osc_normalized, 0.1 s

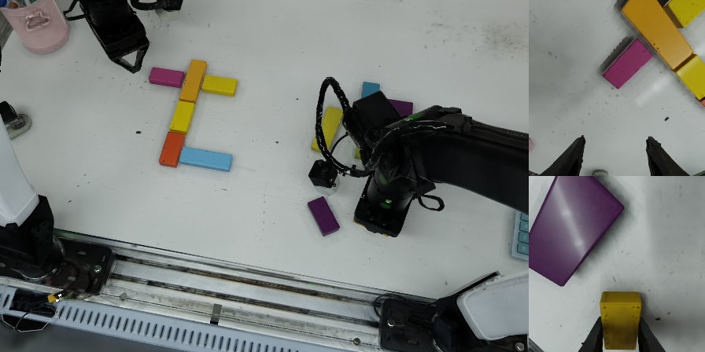R 160 -184 17, -1 -2 -100, 97 -25 0, 28. L 347 262 90, -1 1 -100, -73 -68 0, 54. Camera -131 -61 720, 43 8 -90, 18 -98 0

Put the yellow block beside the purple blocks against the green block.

[0.002, 0.002, 0.061, 0.002, -0.003, -0.023, 0.60, 0.000, 0.000, 0.000, 0.000, 0.000, 0.000, -0.19]
